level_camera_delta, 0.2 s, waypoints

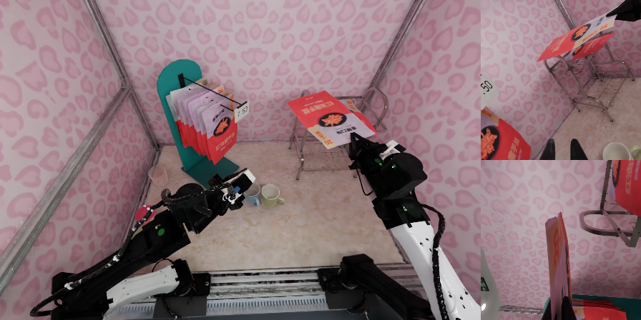R 356 426 469, -13 -10 99, 2 100 10, 4. L 12 441 335, 65 0 76, 65 52 -56, 14. Camera 870, 0 75 66, 100 0 0

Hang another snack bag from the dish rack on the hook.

R469497482502485502498 L511513498505492507530
